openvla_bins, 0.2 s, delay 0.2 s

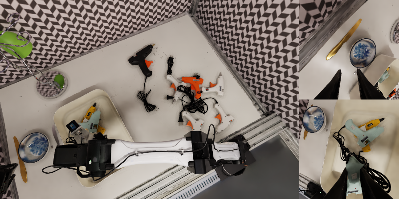R -214 171 601, -39 10 91, 70 -62 37, 28. L -500 263 592, -5 -5 100, 30 -95 -3, 35. Camera 750, 0 -31 -95

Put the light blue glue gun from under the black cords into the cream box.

128 129 131 127 128 128 0 128 128 128 128 128 128 97
